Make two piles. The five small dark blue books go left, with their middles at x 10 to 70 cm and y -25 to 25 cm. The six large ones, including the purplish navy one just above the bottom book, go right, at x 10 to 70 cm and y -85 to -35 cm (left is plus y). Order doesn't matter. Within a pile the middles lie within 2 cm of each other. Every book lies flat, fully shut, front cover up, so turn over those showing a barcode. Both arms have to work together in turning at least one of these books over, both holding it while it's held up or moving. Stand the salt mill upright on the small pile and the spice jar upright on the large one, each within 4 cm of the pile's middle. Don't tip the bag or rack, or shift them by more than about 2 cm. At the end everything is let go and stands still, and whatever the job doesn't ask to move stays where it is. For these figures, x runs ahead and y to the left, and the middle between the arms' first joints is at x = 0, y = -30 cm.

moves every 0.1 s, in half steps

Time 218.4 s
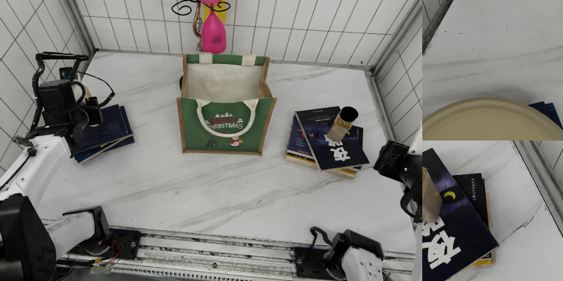C557 R608626328532565569591499458060 L417648379481553583598502521047

L484494499526492502490
L493512513520496500490
L495506514518498500490
L495488514518498500490
L495490510514498499490
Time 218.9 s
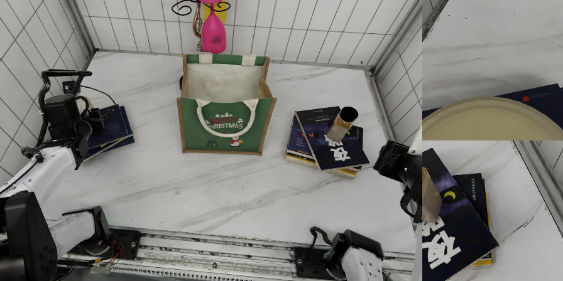C557 R608626328532565569591499458060 L416656377480552583597502522047

L497492506508498497519
L496494502506498497519
L501506486496498496539
L505516469487498493522
L512512437481498494512
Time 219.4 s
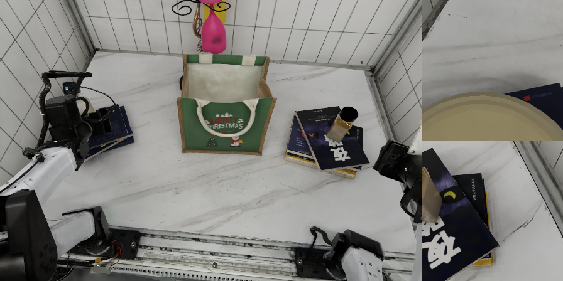C557 R608626328532565569591499458060 L416657376480553582597502522085

L520502406479498492500
L525458401495500494500
L528432409508504497500
L520458436504504496500
L515486463497504494500
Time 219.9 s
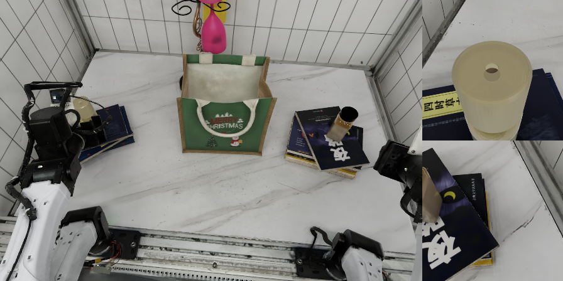C557 R608626328532565569591499458060 L419646363479547586597502523086

L511504485492502495500
L509506491493502495500
L507494493
L506488495
L504488498
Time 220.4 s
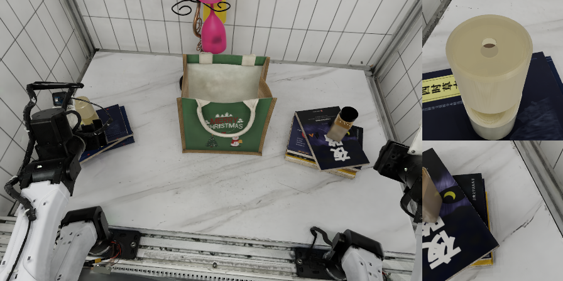C557 R608626328532565569591499458060 L420648361480552583597501522086

L504488500
L502490500
L502494500
hold
hold
